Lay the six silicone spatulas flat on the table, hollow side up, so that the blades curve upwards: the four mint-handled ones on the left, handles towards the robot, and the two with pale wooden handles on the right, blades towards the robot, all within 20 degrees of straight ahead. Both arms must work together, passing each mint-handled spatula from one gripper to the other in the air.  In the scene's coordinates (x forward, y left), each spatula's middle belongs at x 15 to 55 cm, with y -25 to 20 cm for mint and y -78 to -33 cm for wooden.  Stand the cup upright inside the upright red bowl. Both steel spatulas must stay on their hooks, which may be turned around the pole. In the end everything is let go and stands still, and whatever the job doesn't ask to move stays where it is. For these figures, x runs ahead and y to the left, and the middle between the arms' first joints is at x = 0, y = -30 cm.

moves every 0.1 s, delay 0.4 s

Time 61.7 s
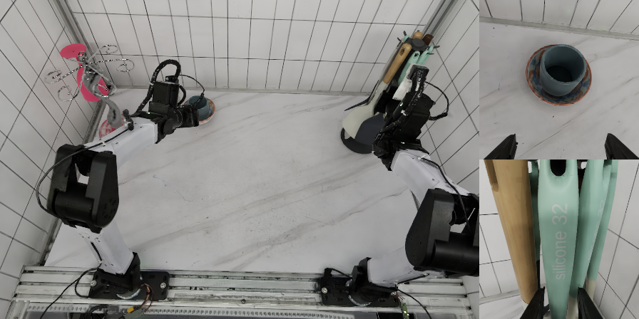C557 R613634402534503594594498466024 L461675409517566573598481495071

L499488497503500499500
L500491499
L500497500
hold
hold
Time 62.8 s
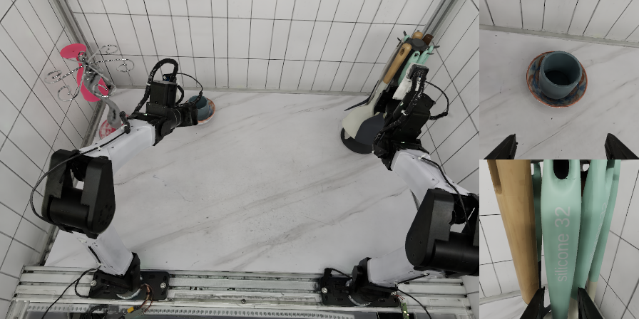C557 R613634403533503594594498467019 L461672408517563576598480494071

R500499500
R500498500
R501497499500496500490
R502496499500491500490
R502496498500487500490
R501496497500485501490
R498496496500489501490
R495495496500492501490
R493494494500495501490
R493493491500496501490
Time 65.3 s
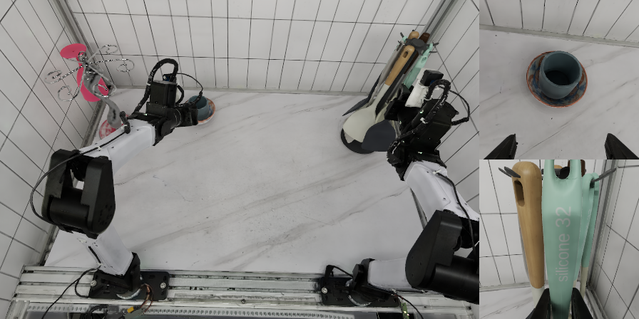C557 R613630395520503598598498480013 L461672408517563576598480494071

R497500493
R497499494
R498498497
hold
hold
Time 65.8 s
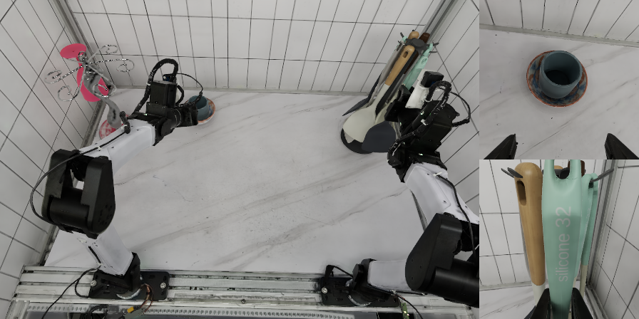C557 R612631394519503598598498481013 L461672408517563576598480495071

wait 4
R498500485 L513498497500499494500
R496500470 L525496495500498487500
R496498470 L526495494501498486500
R494493472503502507490 L532493493501498482493
R491495476505503515490 L535489493502497478493
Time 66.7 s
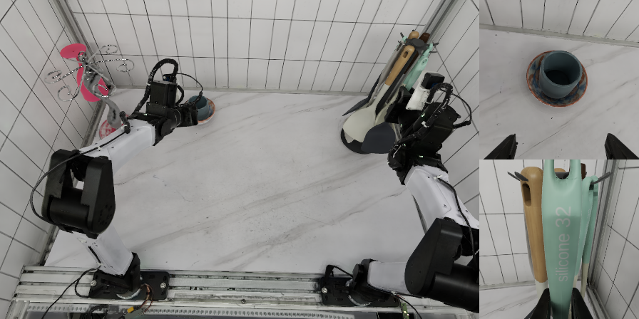C557 R612630392518503598598498482013 L461672408517563576598479495071

R488502479505504521490 L541483493503496475492
R485502483506506524490 L545480492504496473500
R484501491507507526490 L546477492505496471495
R485503496507509527490 L544475492505495471500
R487506501508510527490 L544473493505495470494
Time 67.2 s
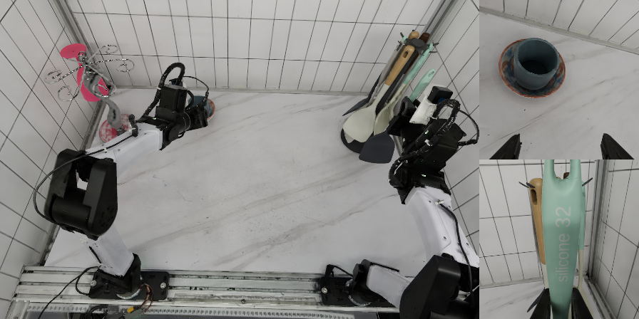C557 R609629380520501598598506480013 L472673405526562574593463499063

R487506504509511527490 L543471494506495470500
R487506506511512527490 L543472494506494470495
R487507508512512527490 L542474494505494470500
R486508508512512527490 L541475495505494470495
R485508508513512527490 L540479496504493470500
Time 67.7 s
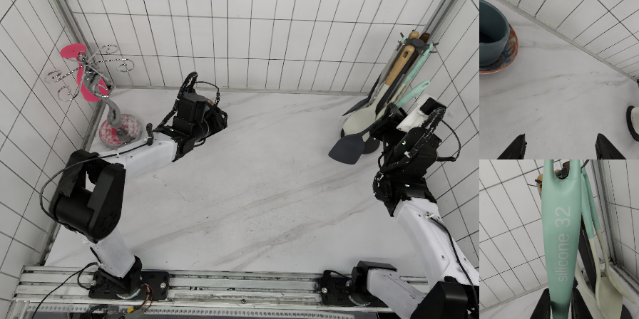C557 R599631378524500597591536478013 L490671400540553575577437504055

R483508508514512527490 L539484497503492471494
R482510507514512528490 L539488496502492472500
R480511506514512528490 L538487496502492472494
R479511504514512528490 L537485496502492471500
R476510503515512529490 L536483497502492470495
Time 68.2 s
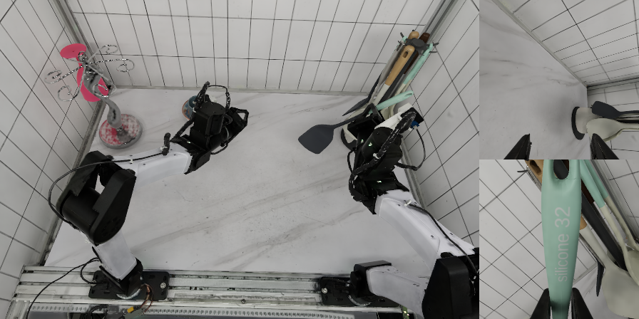C557 R589638382532499595573563476013 L508663396552535578551414505047

R474507503515512529490 L537480498503492470500
R474504502515511528490 L535475499503492471495
R477502501514510526490 L531472500504493473500
R481503500512509522490 L524474500504493476500
R489501500509507516490 L513480503504494482500
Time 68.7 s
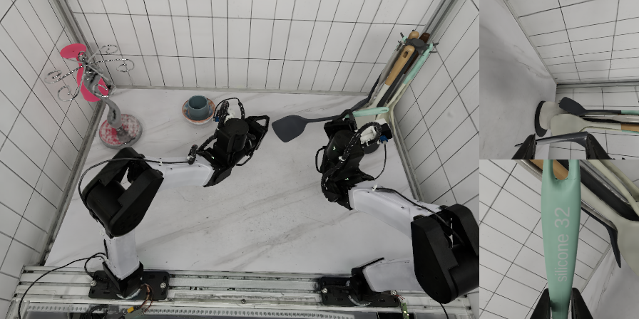C557 R576647385541501591549584477013 L525664391556522580524403510038

R490502500507506513490 L505486504503495488500
R490502500506505511490 L500489504503496493500
R487503501505504510490 L499489504503497495500
R487504501504503508490 L500491503502498496500
R489504501503503507490 L501492502502499497500
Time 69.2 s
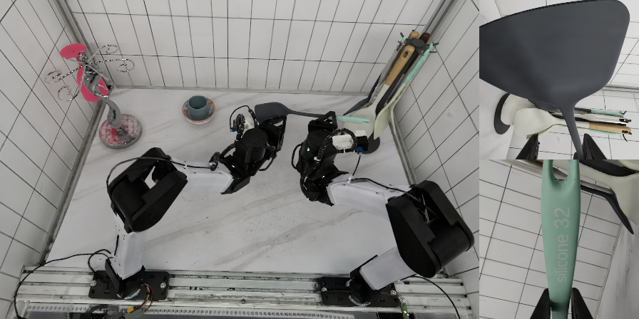C557 R567650386548500588525596486013 L537659389555508583499401510035

R489503501503503507490 L501494502502499498500
R488503501503502507490 L501497501
R488505501502502506490
R491505501501502504490
R493505502
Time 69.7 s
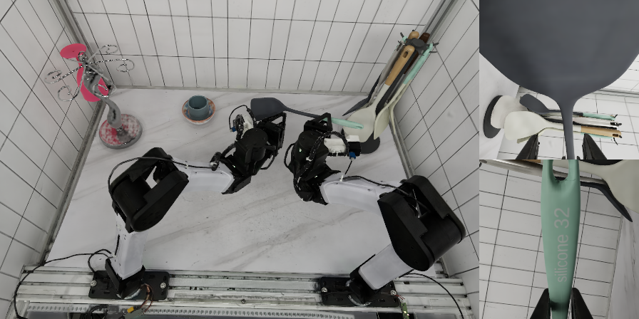C557 R564652386550500586515599491013 L536656390553504585494401509035

R495504502
R495503502
R495503502
R495502502
R496503501
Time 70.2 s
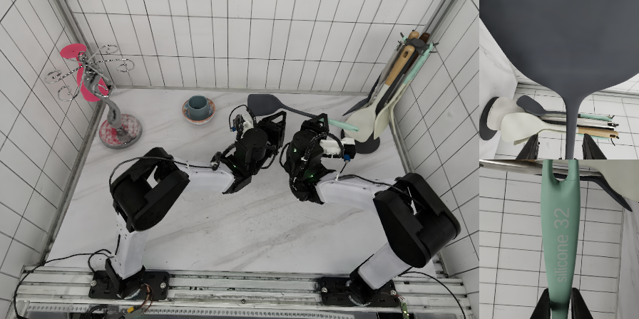C557 R562652386551501586508600495013 L536656390553503585493401508035

R498502500
hold
hold
hold
hold
